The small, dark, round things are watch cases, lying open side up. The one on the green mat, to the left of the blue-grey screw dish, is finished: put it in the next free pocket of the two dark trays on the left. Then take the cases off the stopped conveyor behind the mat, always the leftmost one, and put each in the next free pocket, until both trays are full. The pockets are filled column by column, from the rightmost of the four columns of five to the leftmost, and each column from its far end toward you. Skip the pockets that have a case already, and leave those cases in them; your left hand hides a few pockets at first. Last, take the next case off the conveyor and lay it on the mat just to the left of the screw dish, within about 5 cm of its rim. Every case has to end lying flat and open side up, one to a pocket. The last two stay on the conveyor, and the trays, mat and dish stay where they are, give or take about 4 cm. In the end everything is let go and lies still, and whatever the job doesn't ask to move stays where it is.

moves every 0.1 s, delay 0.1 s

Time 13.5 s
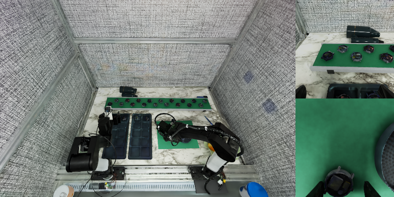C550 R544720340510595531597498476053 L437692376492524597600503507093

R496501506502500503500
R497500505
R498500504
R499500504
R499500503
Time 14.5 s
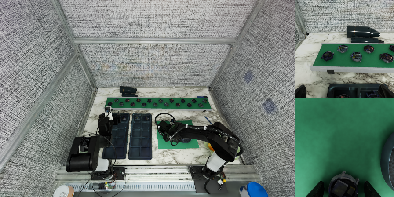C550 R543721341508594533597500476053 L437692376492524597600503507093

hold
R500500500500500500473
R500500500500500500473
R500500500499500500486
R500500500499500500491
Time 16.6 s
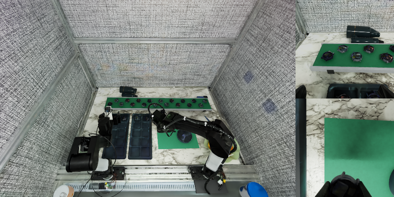C550 R528706350499595532599498511036 L437692376492524597600503507093

R437494525501460504490
R438494524500460503490
R445497520500464503490
R452500516500468503490
R468509509499477502490
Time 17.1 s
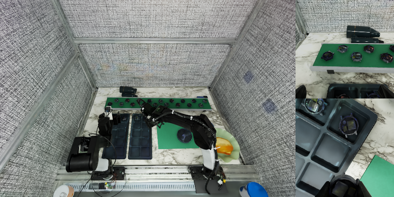C550 R505706361482595527583500556036 L437692376492524597600503507093

R478517505499484501490
R485521504499491501490
R486520506500495503490
R486513506501497504490
R488508505501498505490
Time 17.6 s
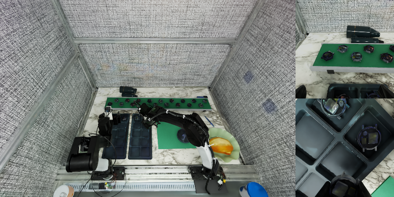C550 R501713362481596523575499566036 L437692376492524597600503507093

R491505503501499504490
R492504502500499503490
R493504502500499503490
R493503502500499503490
R493503502500499503490
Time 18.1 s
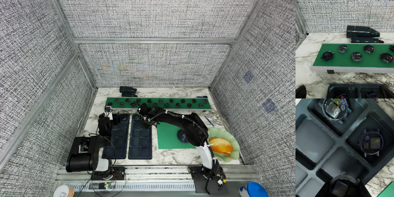C550 R500713363480595524574499567036 L437692376492524597600503507093

R495503501
R497502500
R498501500
hold
hold
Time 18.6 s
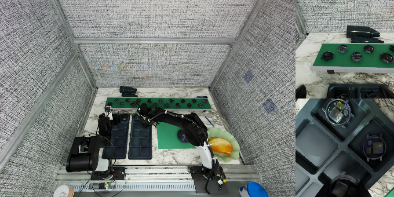C550 R499714363478595524574501567036 L437692376492524597600503507093

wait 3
R501505501
R500509502
R500515503
R499517503
R499514503
R498510503
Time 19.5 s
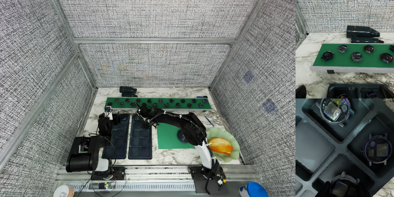C550 R499719364479595523574501567036 L437692376492524597600503507093

R497504503
R497501502
R498500501
hold
hold
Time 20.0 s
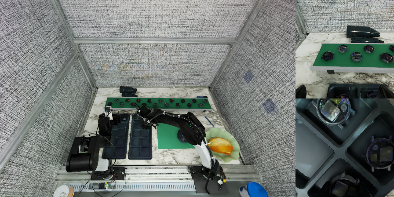C550 R499721365478595524574501567036 L437692376492524597600503507093

hold
R500500500500500500514
R500500500500500500508
hold
hold
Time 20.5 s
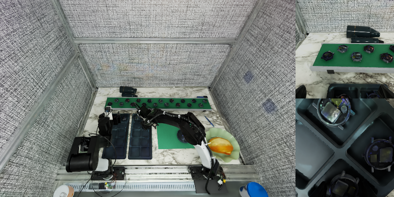C550 R499721365478595524574501567044 L437692376492524597600503507093

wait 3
R501496499
R502492498
R504480497
R506468495
R509456494 L499500502499500500460
R510444494 L498501504497501500460
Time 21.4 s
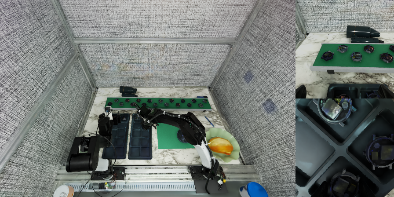C550 R500720363479595521574501567044 L437692376492524597600503507074

R524443495503504503509 L494502513490502499478
R536447497504508504509 L490501523484504499500
R560460496505513505505 L486501534477506499500
R576471497506518504500 L485509536469508499500
R585478498508521505500 L486523535461509499500
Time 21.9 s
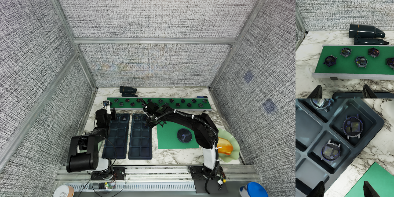C550 R518707360480595524580502560052 L432687388494537593600504505052

R583476503511522506500 L487532530455510499500
R581474506514522507500 L488535525453510499500
R580474507515522506500 L487534521453510499500
R581476506514521505500 L488532514456509499500
R582478505514521504500 L489531508458508500500
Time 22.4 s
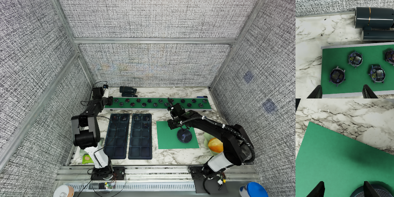C550 R554703358485592537594502534052 L424691410501574568600505494052

R583479504513520502500 L493534496465506499500
R583481502512518501500 L495536490472505499500
R571482502511515501500 L497537482479503499500
R561485501510511501500 L496534486486501500500
R536487501508505501500 L496523490492500500500
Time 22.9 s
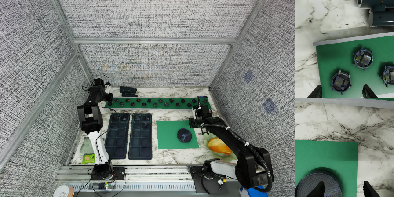C550 R589699358498587550600500503052 L423702413505590544599501487052

R518489502507501500500 L495515495495500501500
R504489504506498500500 L496512496496500500500
R499490504505497500500 L496511496496500500500
R498490504505498501500 L496510496497500500500
R499490504505499501500 L496509496497500500500
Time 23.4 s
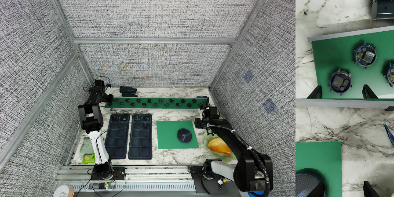C550 R594699358499586551600500502052 L423703412504590543599501487052

R499490504505500501500 L496508496497500500500
R499490503505500500500 L496508496497500500500
R499491503504500500500 L496508496
R499495502 L497506496
L499503497
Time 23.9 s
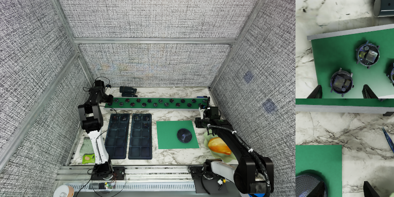C550 R594697359498584555600501502052 L422705412504591541599501486052

hold
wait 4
L500504501
L500509502
L500515502
L501520503
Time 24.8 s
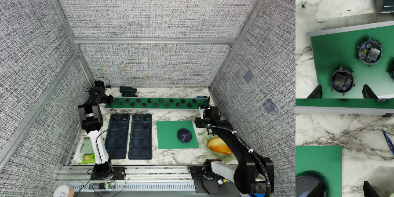C550 R594696359498583555600501502052 L422707411505592540599501486052

L501520503
L500515504
L500508505
L500503505
L500502504
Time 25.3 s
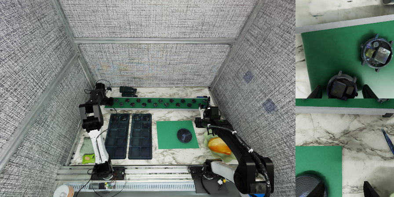C550 R594696359498583555600501502052 L422712411505592539599501486052

L500502503
L501502502
L501502502
L501502502
hold
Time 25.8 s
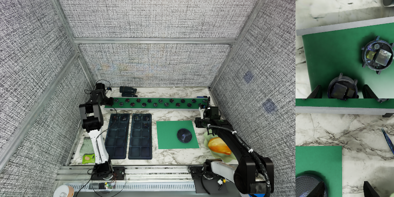C550 R594696359498583555600501502052 L422712412504592540599501486052

hold
hold
hold
hold
L500501499499500500474
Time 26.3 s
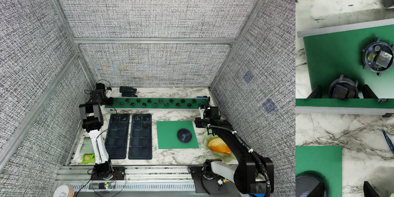C550 R594696359498583555600501502052 L422712412504591541599501486052

L500500499499500500474
L500500499500500500486
L500500500500500500491
L500500499500500500491
L500500499500500500491
L501496499
L501493498
L501482496
L501471493
L502459490
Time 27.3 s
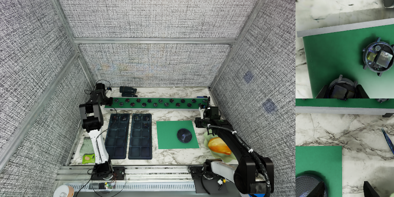C550 R594696359498583555600501502052 L422712412504592540599501487036

L504449488
L514447483503503500490
L524448479505505501490
L543460466505510501490
L559474455504514500490
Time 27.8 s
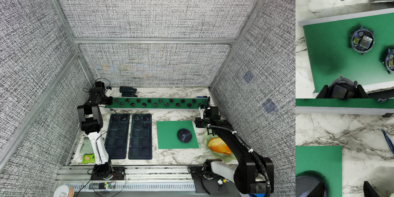C550 R594696359498583555600501502052 L427703403506593537599500483036

L567484450504516500490
L567484454506516500490
L566482458508516500490
L565481460509515499490
L565483459509514499490
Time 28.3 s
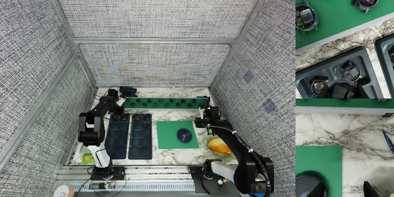C550 R594696359498583555600501502052 L453704381514594531593499462036

L564485458508514498490
L564486457507513498490
L564487457506512498490
L563489457506511497490
L561490458506510497490
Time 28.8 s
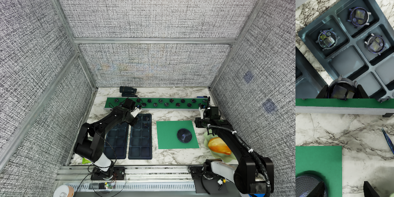C550 R594696359498583555600501502052 L484704357522593528578500438036

L549494467505507497490
L538496477505504497490
L522504491505500496490
L510511500505497497490
L504514505504497497490
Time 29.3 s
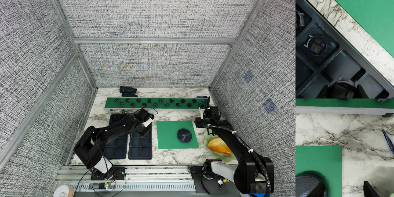C550 R594696359498583555600501502052 L498708345525593526571501430036

L504515507504497497490
L505509508504498497490
L505503507504498497490
L506496508504499497490
L505495507504499497490
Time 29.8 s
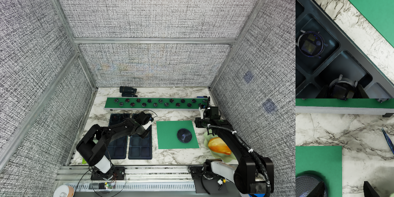C550 R594696359498583555600501502052 L498714345525593528572501431036

L504495505503499498490
L503496504503499498490
L502496503
L502496503
L502495503
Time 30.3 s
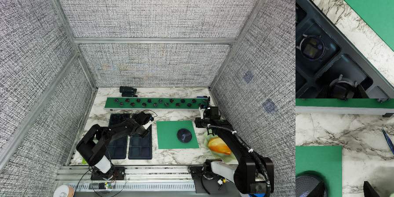C550 R594696359498583555600501502052 L498714346526592529573501431036

L502495502
L502496501
L501496501
L501497501
L500497501
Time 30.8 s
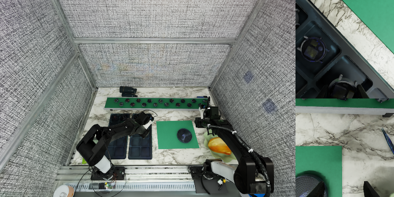C550 R594696359498583555600501502052 L499713346526592530573501432036

L500497501
L500497501
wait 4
L502501500
L504502501
L503507501
L503511501
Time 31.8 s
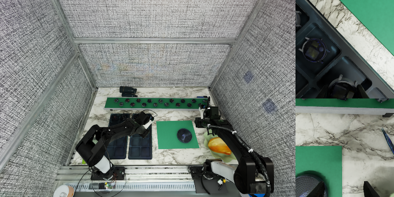C550 R594696359498583555600501502052 L499713347527591531573502432036

L502517501
L501522499
L500522498
L501518499
L501513500
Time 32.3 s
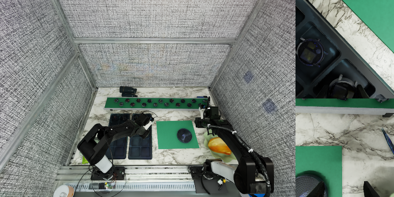C550 R594696359498583555600501502052 L499716347528591532573502432036

L501510500
L500510499
L499510498497500502490
L499510497497500502490
L499510497497500502490
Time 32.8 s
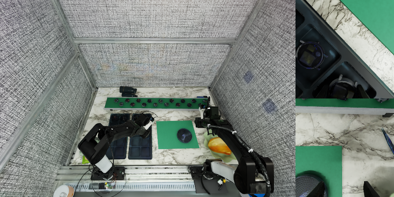C550 R594696359498583555600501502052 L500717347528591532573502432036

L500508498
L500504499
hold
hold
hold
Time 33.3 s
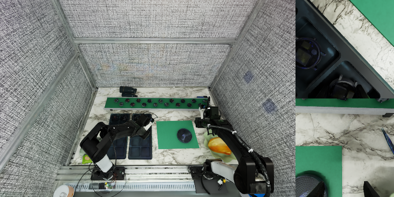C550 R594696359498583555600501502052 L499719347526592530573501432036

L501499500500500500514
L501499500500500500508
hold
hold
hold
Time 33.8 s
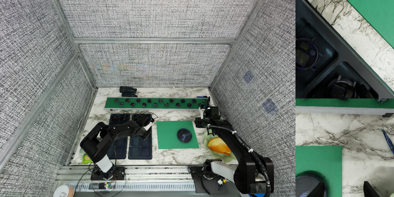C550 R594696359498583555600501502052 L500719347527591530573501432044

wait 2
L499495501
L499491501
L500478501
L500467501
L499456502
L496451502
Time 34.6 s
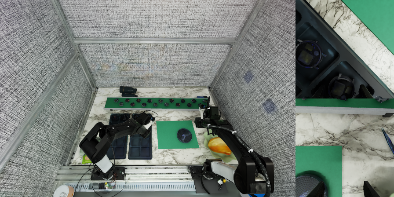C550 R594696359498583555600501502052 L501712348527592530573501432044

L484460510500497500508
L471470518499495501508
L452483535498491502505
L443489547498490501500
L440492556499490500500
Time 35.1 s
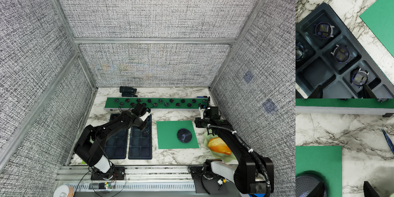C550 R594696359498583555600501502052 L489700360523591535581502442051

L441496559498491500500
L442498558498492500500
L444496559499493499500
L444495559499493499500
L443495559499492499500
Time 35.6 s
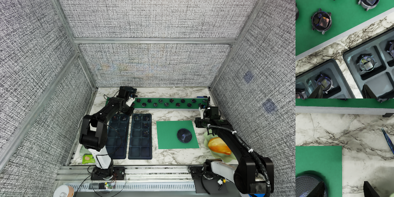C550 R594696359498583555600501502052 L465699385515591538590503457051

L443496558498491499500
L442498556498491499500
L448501550497492498500
L453503543496492498500
L469512527495495498500
